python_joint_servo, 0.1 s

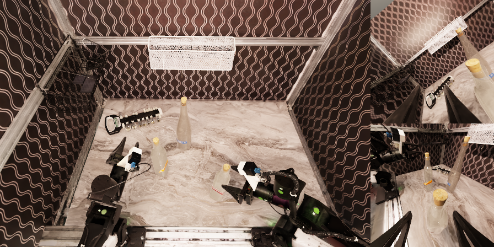R joints 47 26 27 -19 -12 -4, 151 -100 240, 50 81 -30, 85 -53 0, 75. L joints -12 21 10 22 0 37, 261 252 280, 97 -19 16, -5 -80 -60, 47. Camera -125 54 892, 62 0 -79, 1 -100 0
right.servo_j([0.817, 0.449, 0.477, -0.338, -0.210, -0.067])
right.gripper.move(0.075)
left.servo_j([-0.202, 0.373, 0.170, 0.376, 0.002, 0.654])
left.gripper.move(0.047)

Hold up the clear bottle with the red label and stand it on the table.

right.servo_j([0.826, 0.492, 0.456, -0.222, -0.142, -0.040])
left.servo_j([-0.279, 0.231, 0.143, 0.181, 0.157, 0.945])
left.gripper.move(0.045)
